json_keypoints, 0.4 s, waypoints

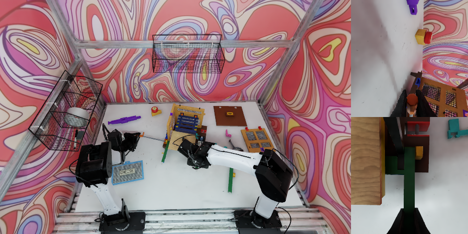R 259 -53 78, 38 -8 -92, -22 -97 -1, 14. L 429 277 69, 80 -45 -40, 38 -13 92, 11. Camera -119 63 905, 63 -1 -77, -2 -100 -1
{"right": {"points": [214.0, -44.0, 188.4, 263.2, -37.1, 77.8, 255.6, -69.9, 77.5]}, "left": {"points": [333.0, 330.6, 116.5, 434.9, 274.4, 83.3, 423.1, 278.6, 54.6]}}

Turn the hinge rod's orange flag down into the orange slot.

{"right": {"points": [213.9, -43.7, 188.5, 261.5, -43.5, 77.9, 257.1, -62.9, 77.8]}, "left": {"points": [352.2, 326.0, 141.0, 433.3, 275.6, 67.7, 419.8, 278.8, 53.3]}}
